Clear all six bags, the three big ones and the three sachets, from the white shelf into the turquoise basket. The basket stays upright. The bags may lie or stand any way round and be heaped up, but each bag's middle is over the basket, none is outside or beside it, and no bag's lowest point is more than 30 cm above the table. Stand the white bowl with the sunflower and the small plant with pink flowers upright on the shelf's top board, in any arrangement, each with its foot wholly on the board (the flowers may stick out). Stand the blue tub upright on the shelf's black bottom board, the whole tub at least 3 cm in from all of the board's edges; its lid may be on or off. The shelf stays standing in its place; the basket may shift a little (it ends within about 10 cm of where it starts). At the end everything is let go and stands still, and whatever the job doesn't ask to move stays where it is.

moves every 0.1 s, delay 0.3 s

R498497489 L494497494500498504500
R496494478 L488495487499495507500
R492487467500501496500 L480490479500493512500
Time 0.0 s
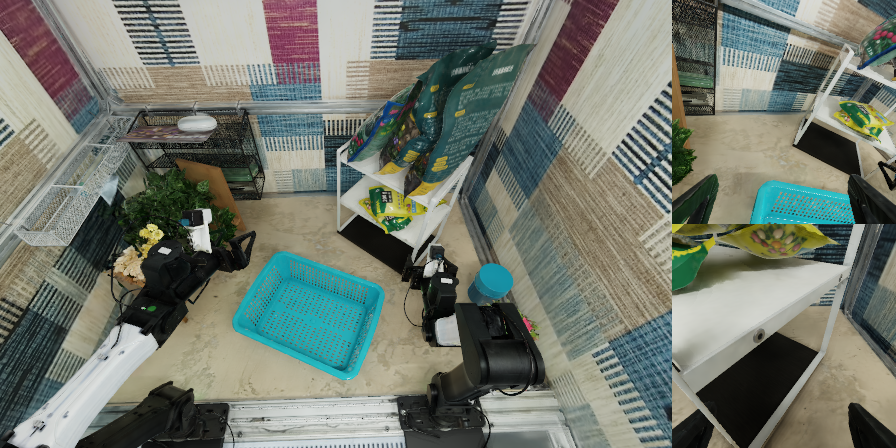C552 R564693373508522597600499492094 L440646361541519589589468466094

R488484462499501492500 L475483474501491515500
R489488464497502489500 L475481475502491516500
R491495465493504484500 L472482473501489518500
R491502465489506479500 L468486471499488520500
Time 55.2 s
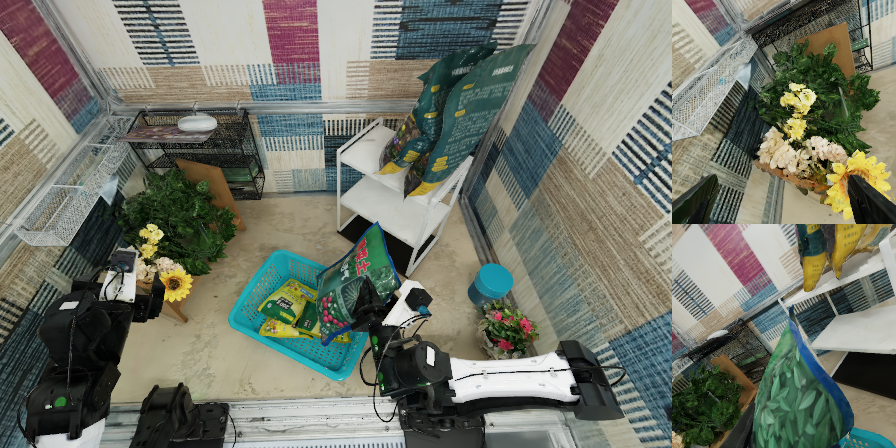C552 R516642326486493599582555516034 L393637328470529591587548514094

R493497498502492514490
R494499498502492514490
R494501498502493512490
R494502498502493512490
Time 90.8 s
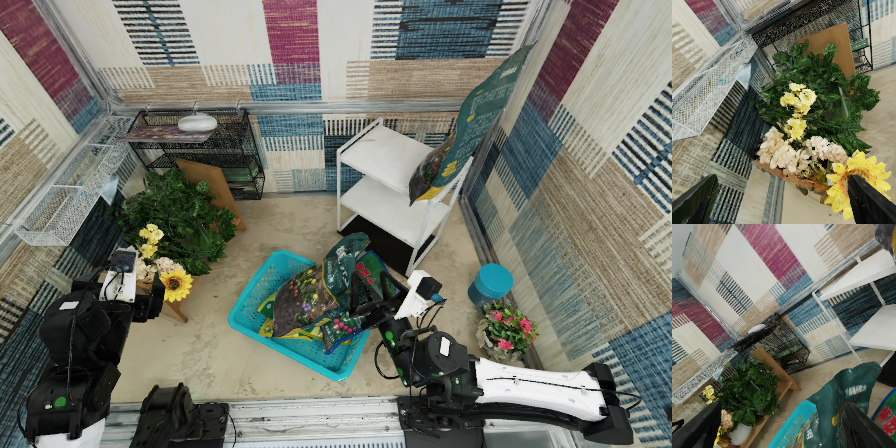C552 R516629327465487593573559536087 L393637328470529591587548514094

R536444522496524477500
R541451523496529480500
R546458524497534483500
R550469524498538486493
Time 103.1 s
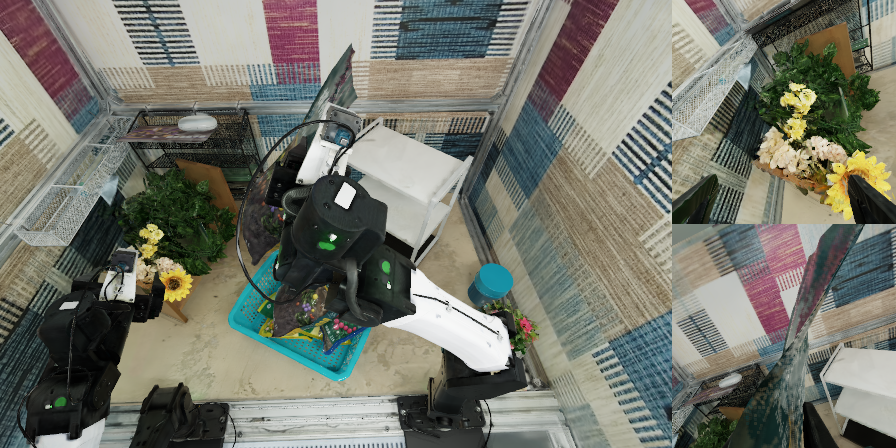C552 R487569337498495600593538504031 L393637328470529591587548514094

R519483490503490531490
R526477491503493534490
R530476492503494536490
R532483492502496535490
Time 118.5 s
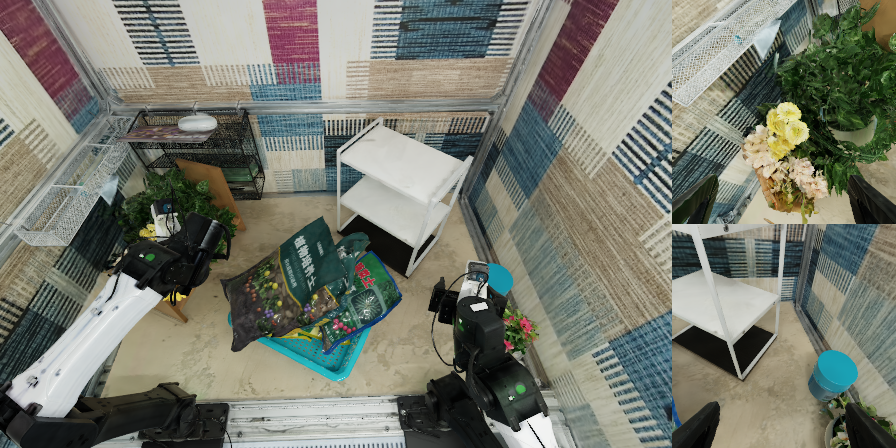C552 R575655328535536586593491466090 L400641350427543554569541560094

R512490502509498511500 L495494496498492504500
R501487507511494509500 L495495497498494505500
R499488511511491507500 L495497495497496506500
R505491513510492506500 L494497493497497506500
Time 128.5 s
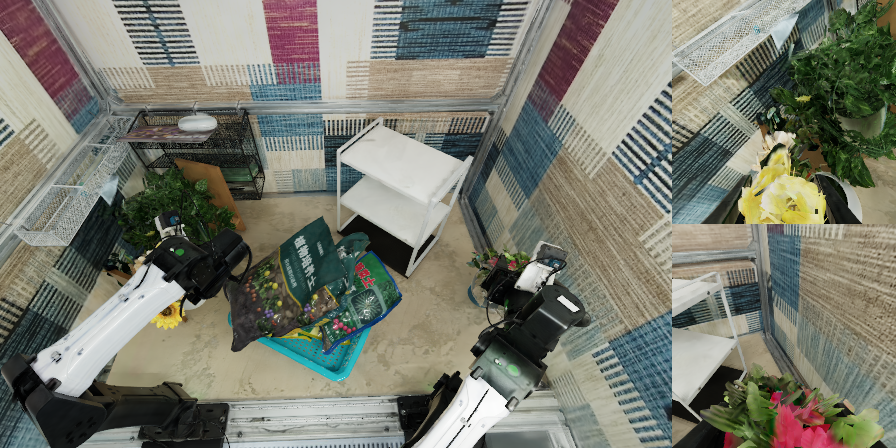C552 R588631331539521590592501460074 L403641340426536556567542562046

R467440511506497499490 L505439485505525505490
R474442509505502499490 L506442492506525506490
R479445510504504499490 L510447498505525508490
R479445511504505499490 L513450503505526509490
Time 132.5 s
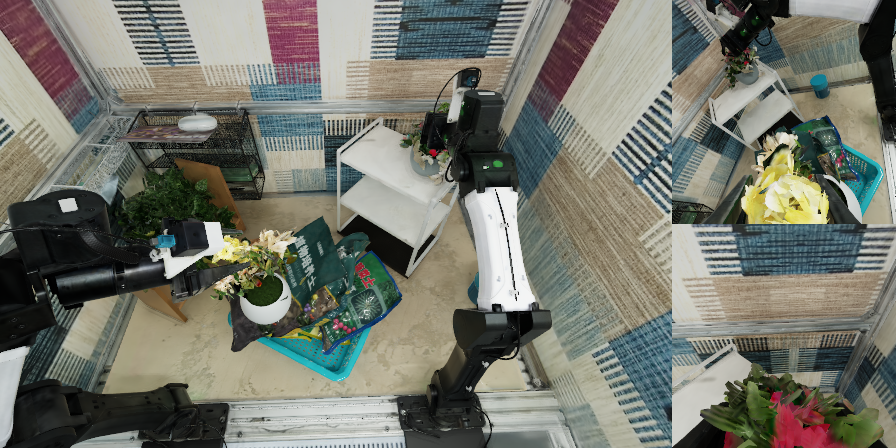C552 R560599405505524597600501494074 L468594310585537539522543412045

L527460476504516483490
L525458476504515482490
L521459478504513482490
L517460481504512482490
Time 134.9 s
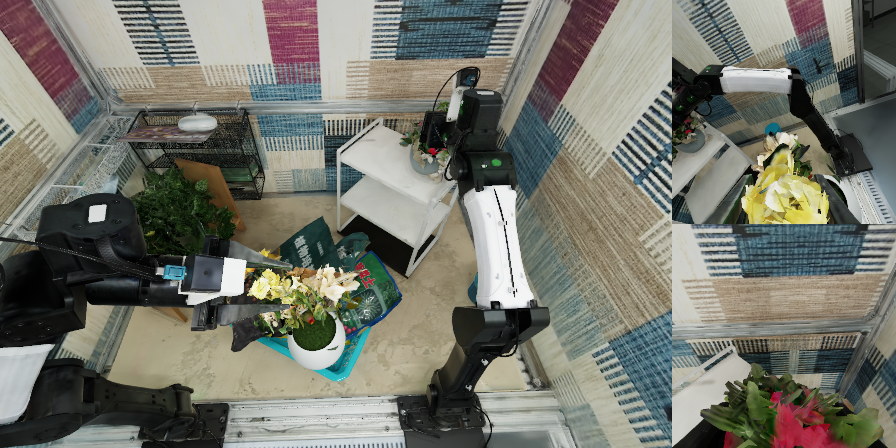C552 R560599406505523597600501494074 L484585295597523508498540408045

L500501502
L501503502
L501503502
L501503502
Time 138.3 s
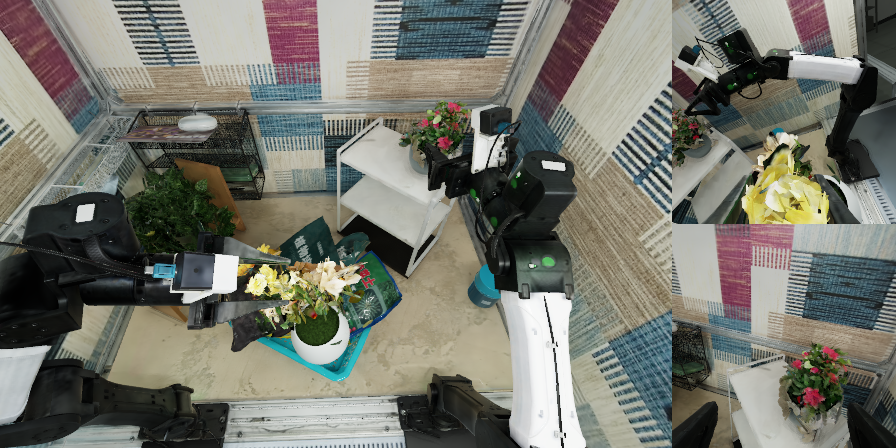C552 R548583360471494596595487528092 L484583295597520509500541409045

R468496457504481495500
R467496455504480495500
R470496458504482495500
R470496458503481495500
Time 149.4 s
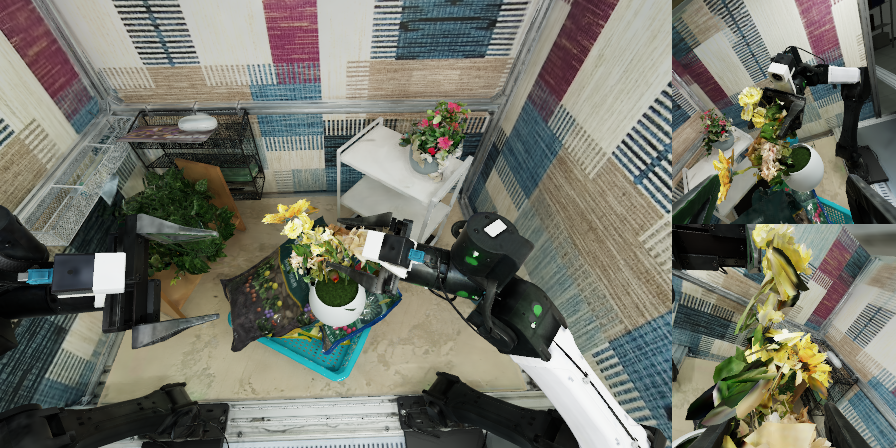C552 R500589317407495535533451581060 L463578295599507515511543410091

R519490529502520502490 L501499493500505499500
R519490531502522502490 L501499495500504499500
R522490537502527501490 L501499496500503499500
R523491541502530501490 L501499498
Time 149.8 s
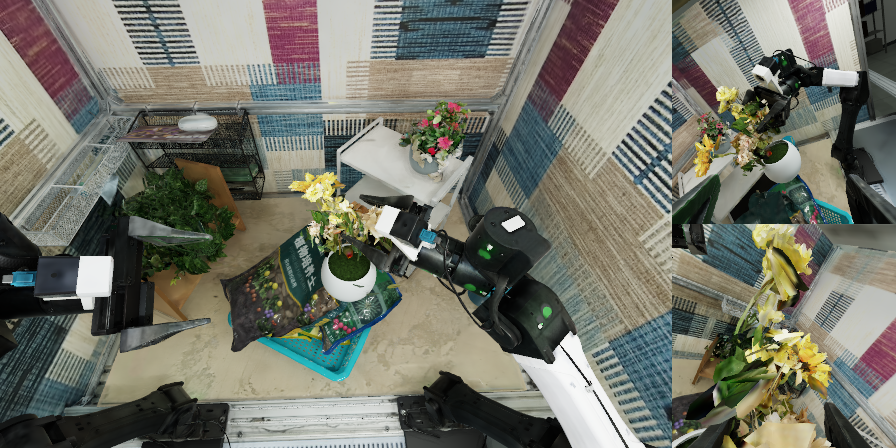C552 R506587323413492549546451574060 L462578293599506511508542410091

R524491543502532501490 L500500499
R525492543502532500490
R526491542502532500490
R528488540503532500490
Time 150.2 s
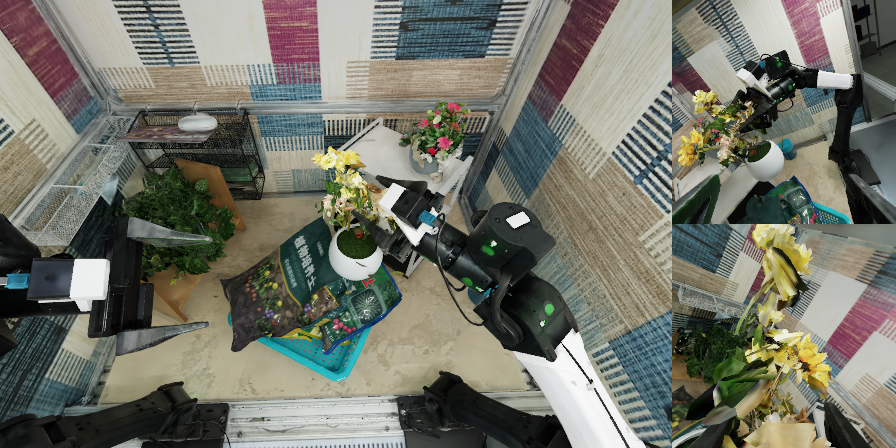C552 R511584333428491569564452560060 L463577292600505508506543410091

R528486538504532501490
R528486537504532501490
R529486536504532501490
R529485536503532501490
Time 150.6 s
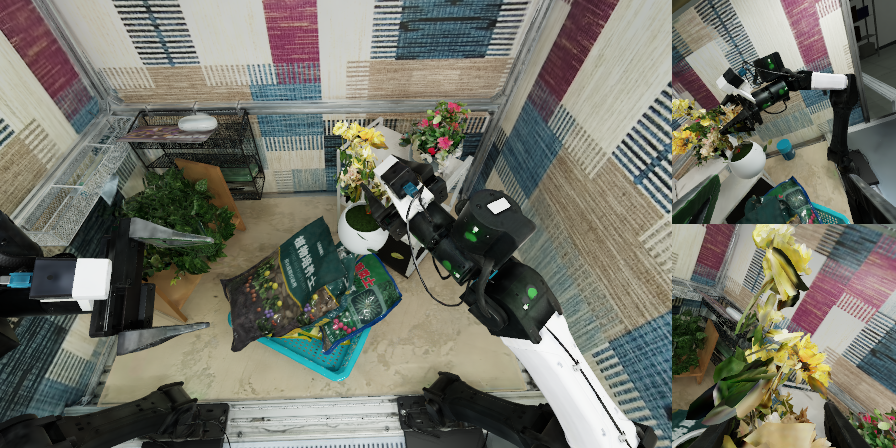C552 R517583347453491588579451537060 L463578292600505508505542409091

R528486539503530501490
R527488541503528501490
R523491537503523500490
R520494538503520500490
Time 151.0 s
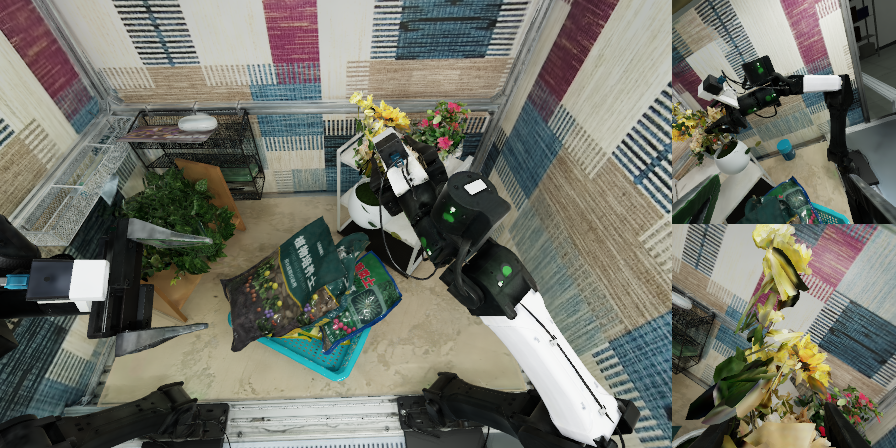C552 R523580359479490597586451513060 L463578292600505508505542410091

R517494539503516500490
R515494539503514500490
R512496541503511500490
R509498541502509500490
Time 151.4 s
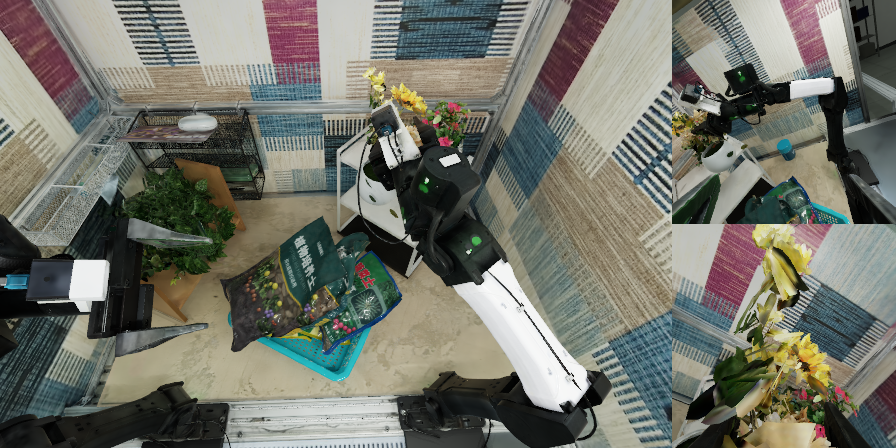C552 R527580370496489599587451498060 L463578292600505508505542410091

R507498538502507499490
R506498539502506499490
R505499540502505500490
R504498538502504500490
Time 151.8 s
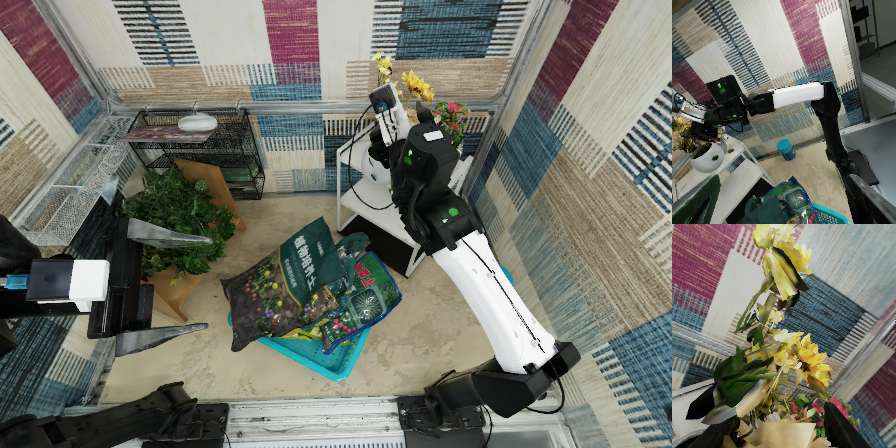C552 R530581385507489599587451488060 L463578292600505508505542410091

R503500540502503500490
R502501541501503500490
R502501539
R502503540501503500490
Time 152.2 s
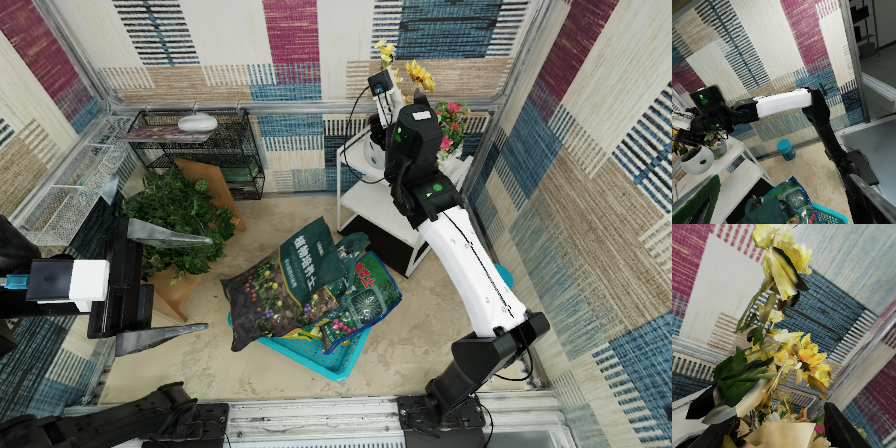C552 R532582397513488598586451483060 L463578292600505508505542410091

R502507541499503499490
R502508537499503499490
R502519531496502499490
R502527523493501499490
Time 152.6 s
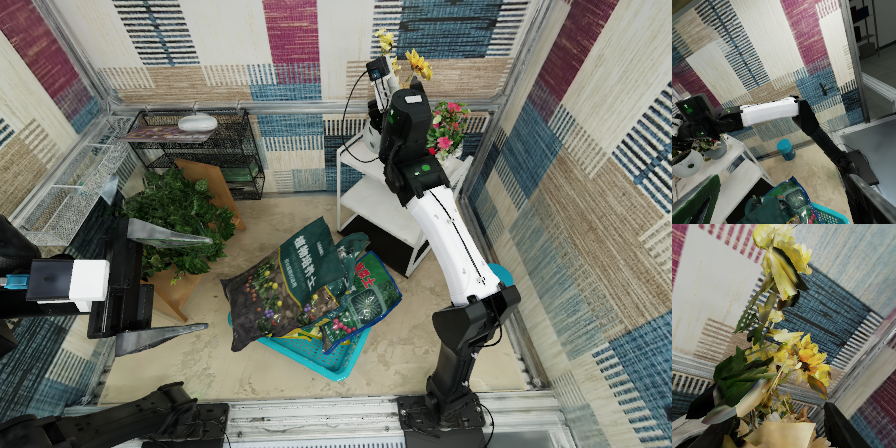C552 R532581410517485597585453478060 L463578292600505508505542410091

R501527517492500499490
R501525513493500499490
R500523510494500500490
R500521508495500500490
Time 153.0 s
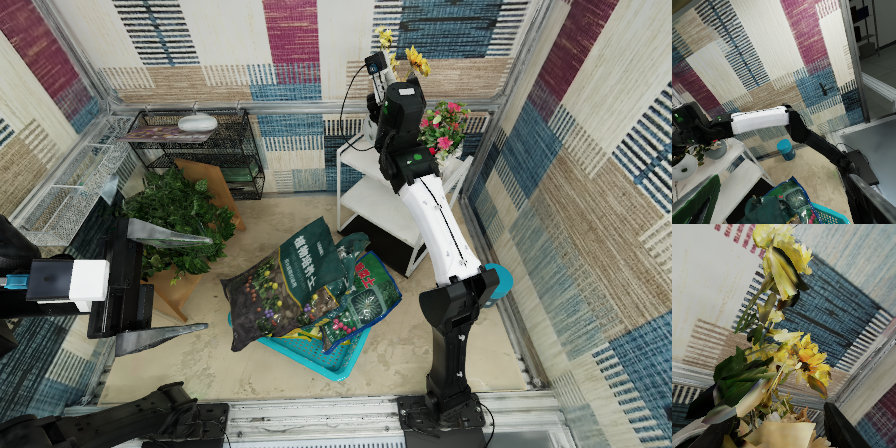C552 R533585418519488597585452478060 L463578292600505508505542410091

R500523508495500499490
R501519507496500499490
R502514504
R503507501
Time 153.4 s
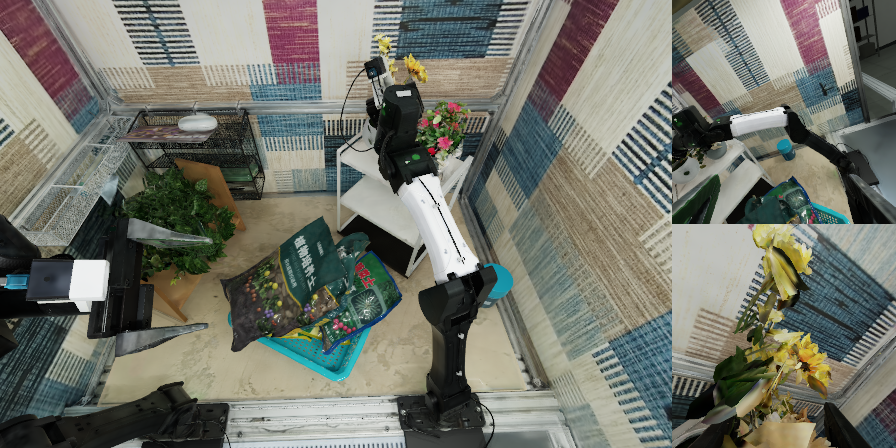C552 R533590420519492598585452480060 L463578292600505508505542410091

R503507499
R503504497
R504504497
R503504498
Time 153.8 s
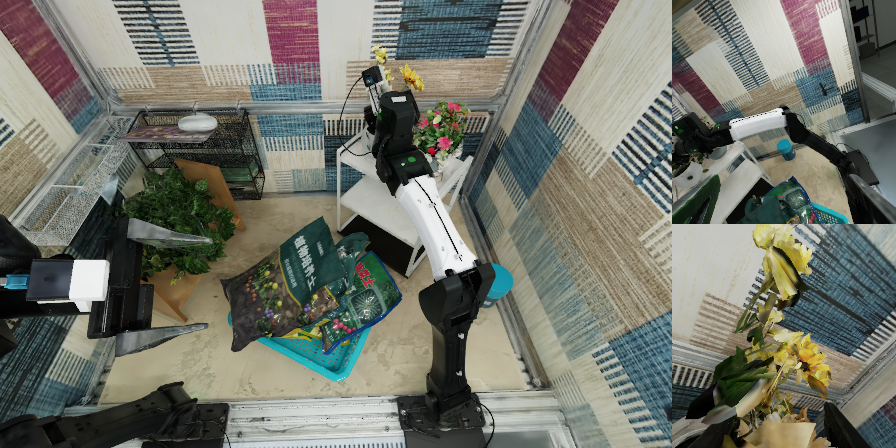C552 R533594422519493598585452480060 L463578292600505508505542410091

R503505498
R503504498
R503504498
R503504498497500499490
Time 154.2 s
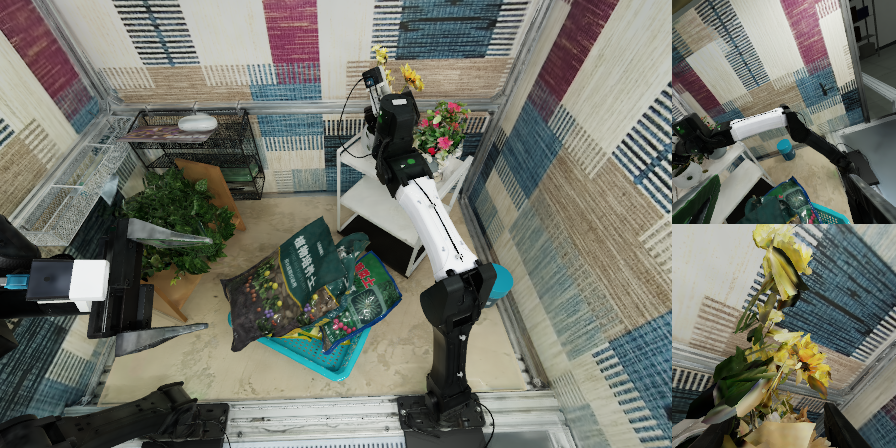C552 R533594422519492598585452480060 L463578292600505508505542410091

R503504498497500499490
R502504498497501499490
R502504499497501499490
R501504499
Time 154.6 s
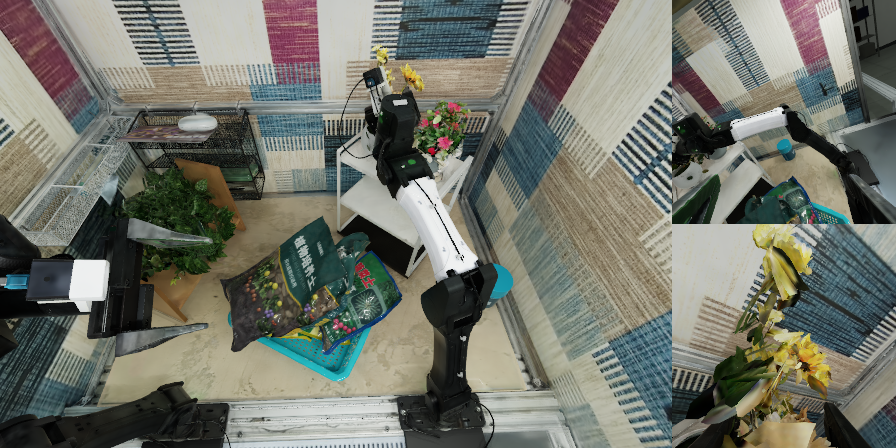C552 R533594422518492598586452480060 L463578292600505508505542410091

R500504500
R500504501
R499504501
R499503501
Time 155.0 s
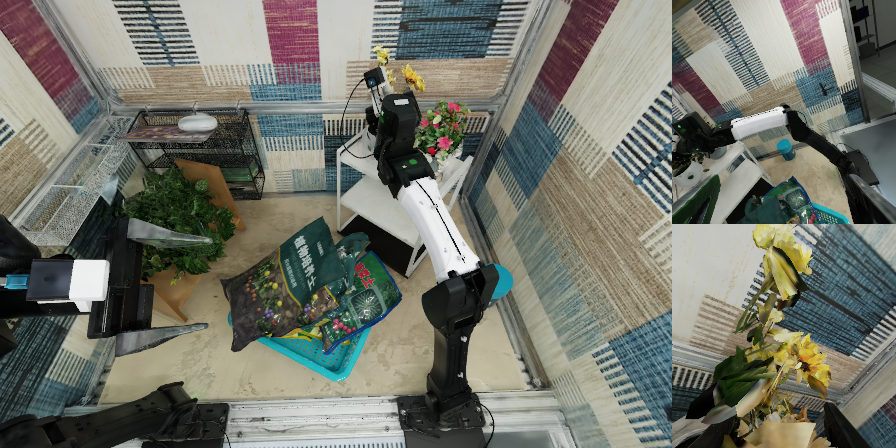C552 R533594421518493598586452481060 L463578292600505508505542410091

R500503501
R500503501
R499503502
R499503502
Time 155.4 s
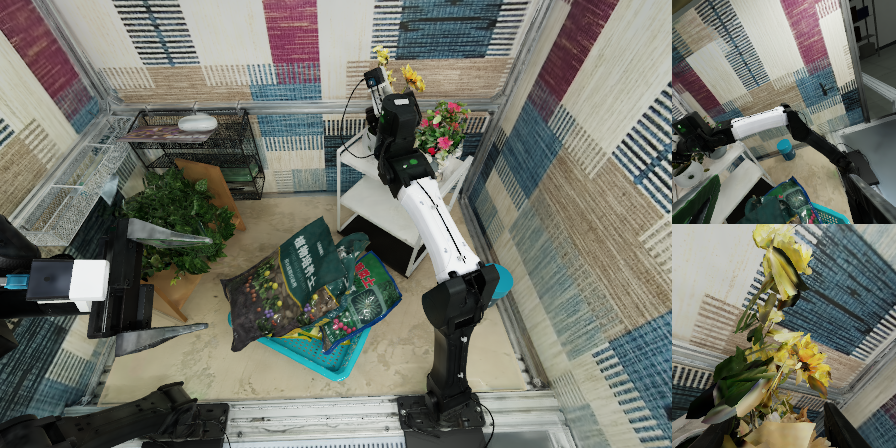C552 R533594421518494598585452481060 L463578292600505508505542410091

R499503502500500499524
R500503502500500500524
R499503502500500500522
R499503502
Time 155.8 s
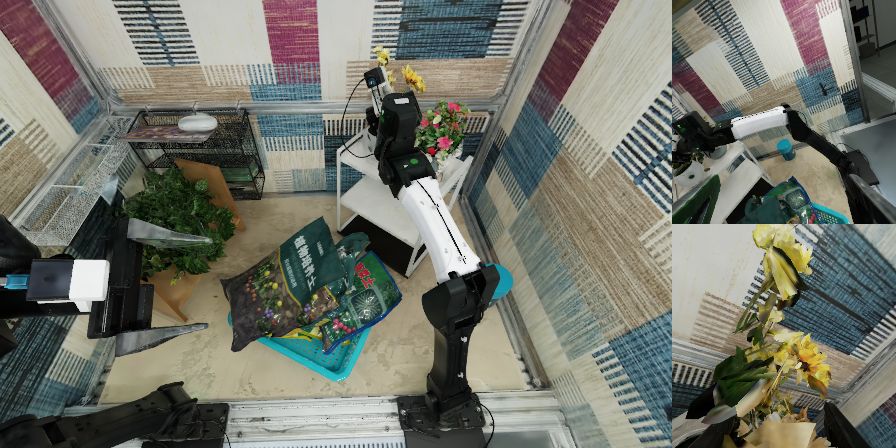C552 R533594421518494598585451481061 L463578292600505508505542410091

R499503502
R499503502
R498503500500500500506
R498501498500500500506
R497497485
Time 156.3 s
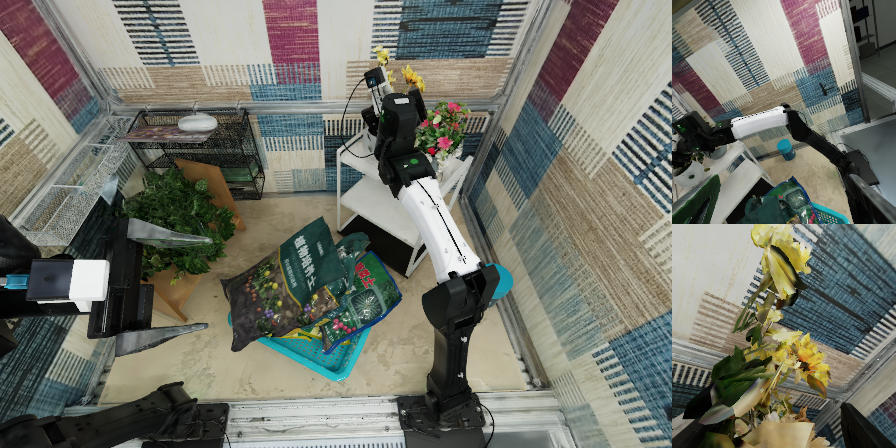C552 R533595421519494598585451481083 L463578292600505508505542410091

R496491472
R493486458
R492480450504500501500
R494477453505500501500
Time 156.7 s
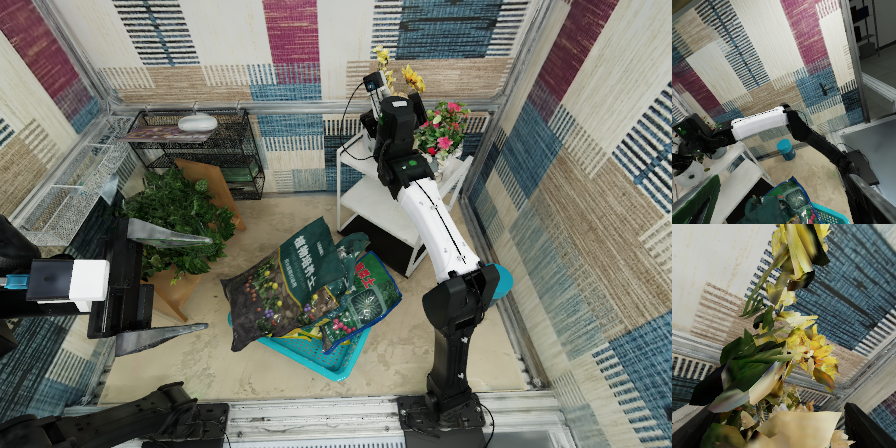C552 R533598419519497598585450482088 L463578292600505508505542410091

R501483455504501503500
R506491456503502505500
R507500456501502506500
R509504456500502509500
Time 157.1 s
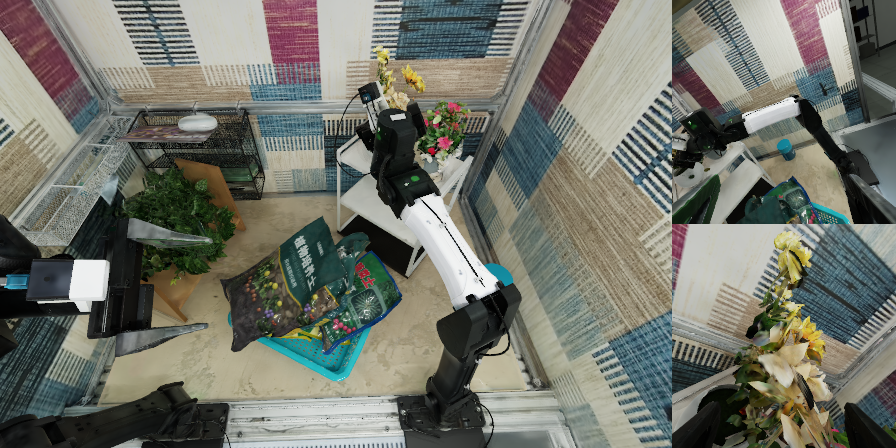C552 R530594405518496598585450483088 L463578292600505508505542410091

R512505456500502511500
R515509457499503512500
R511508468499502510500
R510511469498502509500
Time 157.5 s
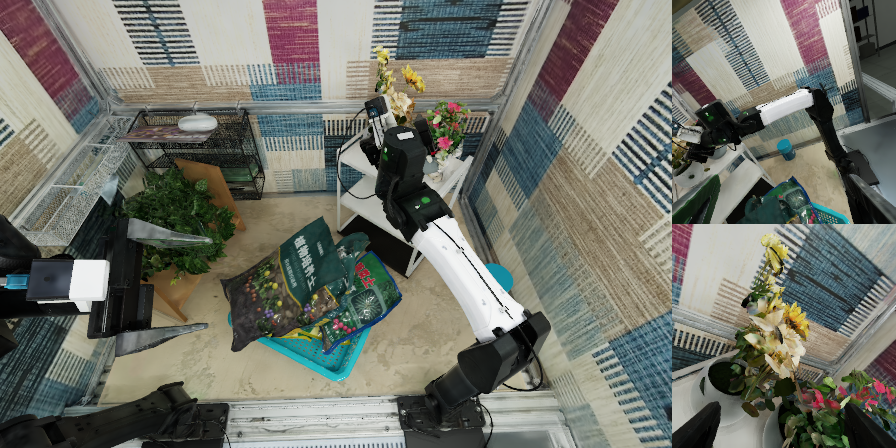C552 R533596391519498598587455482088 L463578292600505508505542410091

R510515468497502509500
R511521462496501510500
R510514469497501508500
R513514469497502509500
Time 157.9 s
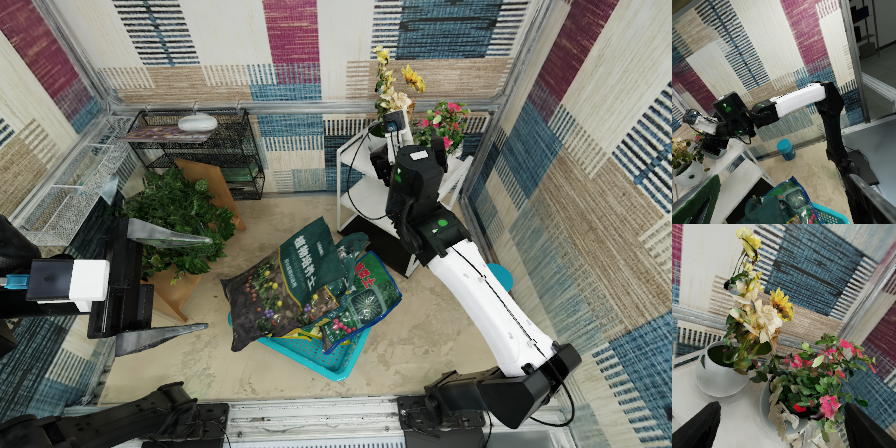C552 R537599380522501598591463480088 L463578292600505508505542410091

R514518470496502509500
R515526466495502509500
R512521473496502507500
R515522476496503507500
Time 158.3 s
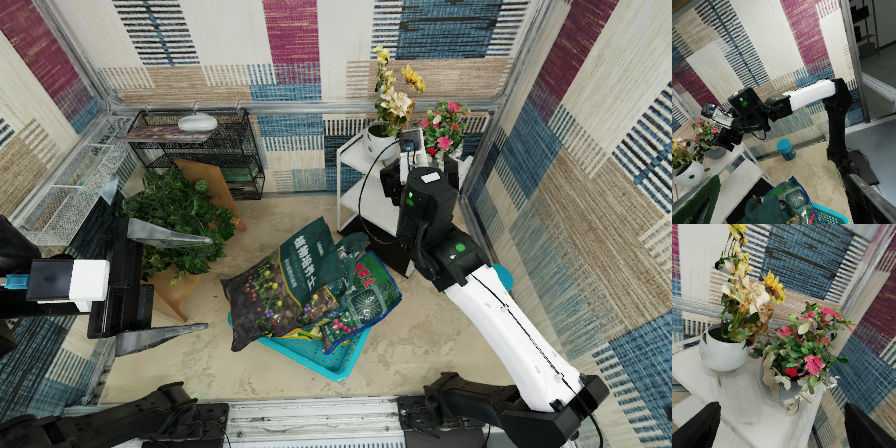C552 R542602369523504597593471479088 L463578292600505508505542410091

R518526478495503507500
R521534476494503508505
R517526481495502506500
R519526484495503506500
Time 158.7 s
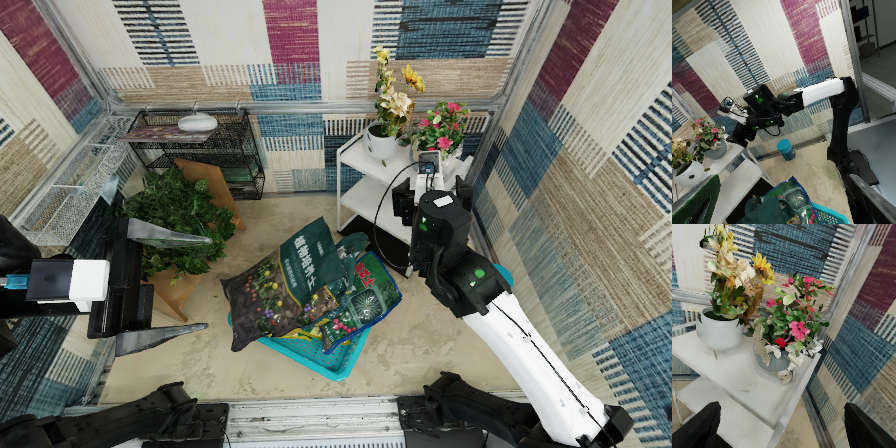C552 R548609359524509597595478478089 L463578292600505508505542410091

R521530488495503506500
R525539488493503506500
R518531491495501505500
R516528493495500505500
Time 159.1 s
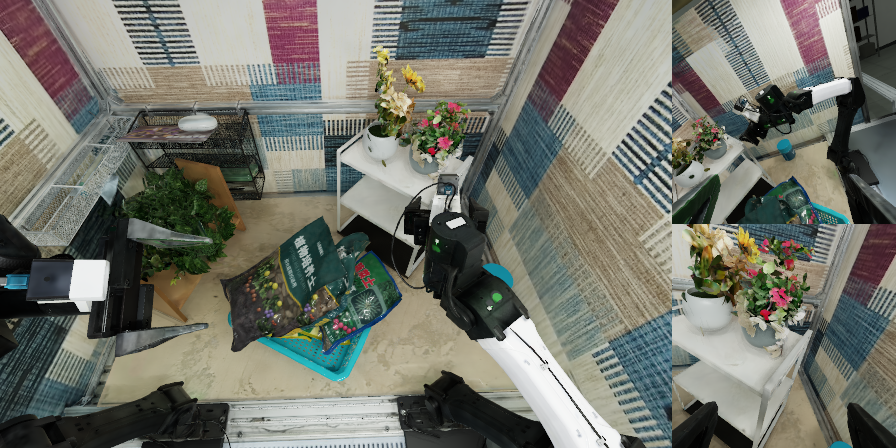C552 R554615353528513595595483475092 L463578292600505508505542410091

R517530495496499505500
R523537495494500506500
R515529497495499505500
R512526497496497506500
